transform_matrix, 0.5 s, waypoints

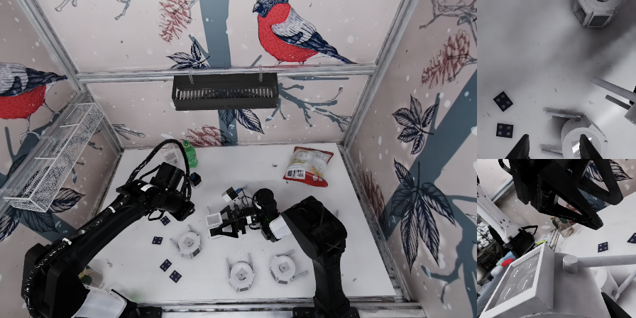R 255 35 144, -26 96 -1, 78 21 -59, 78. L 312 139 164, 34 -24 -91, -64 -77 -4, 44. Camera -97 -62 895, 65 2 -76, 0 -100 -3
right matrix: 0.565 0.782 -0.263 0.255 0.161 0.208 0.965 0.035 0.809 -0.588 -0.009 0.144; gripper: 0.078
left matrix: 0.690 -0.637 0.343 0.312 -0.592 -0.770 -0.240 0.139 0.417 -0.037 -0.908 0.164; gripper: 0.044

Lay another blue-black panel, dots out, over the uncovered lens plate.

right gripper: 0.066
left matrix: 0.787 -0.031 0.616 0.379 -0.026 -1.000 -0.017 0.221 0.616 -0.003 -0.788 0.046; gripper: 0.045
